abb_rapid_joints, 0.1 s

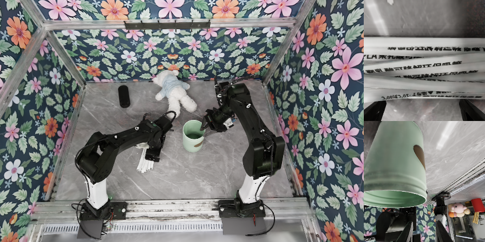R joints 12 106 101 -92 -36 82, 289 -144 200, -23 55 -80, -95 -32 5, 30. L joints -40 113 75 -52 0 -118, 272 81 14, -2 1 -100, 98 -21 -2, 96. Camera -82 -48 941, 50 0 -87, -2 -100 -1
T_ROB_R: MoveAbsJ [11.6,105.9,100.6,-91.6,-36.4,82.2], vmax, fine, tool0;
T_ROB_R: g_MoveTo 29.7;
T_ROB_L: MoveAbsJ [-40.1,113.2,75.0,-52.4,0.5,-118.1], vmax, fine, tool0;
T_ROB_L: g_MoveTo 95.6;

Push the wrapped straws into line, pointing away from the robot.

T_ROB_R: g_MoveTo 29.8;
T_ROB_L: MoveAbsJ [-33.2,110.1,72.4,-52.0,0.6,-117.9], vmax, fine, tool0;
